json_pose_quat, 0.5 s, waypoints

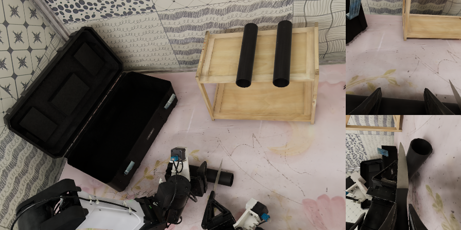R 224 -15 64, 82 52 -23, -19 -14 -97, 18. L 339 60 51, 90 -10 -43, -8 -100 6, 61. Camera 0 -205 866, 50 36 -79, 19 -93 -30
{"right": {"position": [0.224, -0.015, 0.064], "rotation": [0.540, -0.693, 0.370, -0.303], "gripper": 0.018}, "left": {"position": [0.339, 0.060, 0.051], "rotation": [0.046, 0.845, -0.017, 0.533], "gripper": 0.061}}

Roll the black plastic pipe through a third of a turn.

{"right": {"position": [0.241, -0.018, 0.055], "rotation": [0.520, -0.695, 0.387, -0.311], "gripper": 0.000}, "left": {"position": [0.325, 0.064, 0.025], "rotation": [0.037, 0.867, -0.040, 0.495], "gripper": 0.060}}
